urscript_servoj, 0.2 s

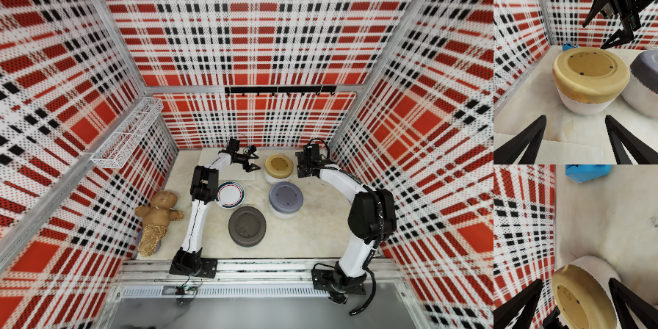R joints 16 112 88 -23 7 89, 518 -188 142, 67 4 -74, -72 -19 -67, 92. L joints -11 145 119 -26 60 47, 542 50 103, 14 -91 -39, -99 -16 2, 85. Camera -49 62 796, 64 6 -77, 8 -100 -1
servoj([0.2719, 1.9630, 1.5288, -0.3978, 0.1303, 1.5582]) # right
rq_move(2) # right
servoj([-0.1968, 2.5232, 2.0780, -0.4601, 1.0497, 0.8139]) # left
rq_move(22) # left

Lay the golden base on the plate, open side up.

servoj([0.2644, 1.9845, 1.5503, -0.3870, 0.0975, 1.5579]) # right
rq_move(0) # right
servoj([-0.2001, 2.5476, 2.0881, -0.4261, 1.0991, 0.8344]) # left
rq_move(17) # left
